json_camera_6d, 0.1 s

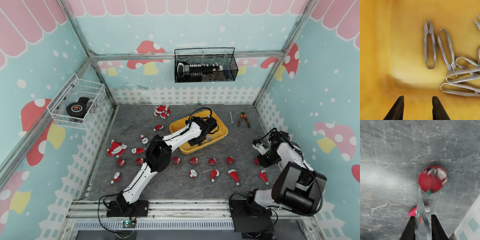R 465 242 837, 8 55 83, 94 -32 12, 18. L 79 130 920, -15 37 92, 89 -36 29, 34. Camera 884, 0 -63 -78
{"right": {"position": [0.465, 0.242, 0.837], "rotation": [-0.333, -0.772, 0.542, 0.940, -0.318, 0.124], "gripper": 0.018}, "left": {"position": [0.079, 0.130, 0.920], "rotation": [-0.432, -0.859, 0.275, 0.889, -0.355, 0.289], "gripper": 0.034}}

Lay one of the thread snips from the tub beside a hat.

{"right": {"position": [0.494, 0.270, 0.825], "rotation": [-0.183, -0.803, 0.567, 0.979, -0.202, 0.030], "gripper": 0.014}, "left": {"position": [0.085, 0.119, 0.961], "rotation": [-0.481, -0.853, 0.203, 0.867, -0.429, 0.253], "gripper": 0.033}}
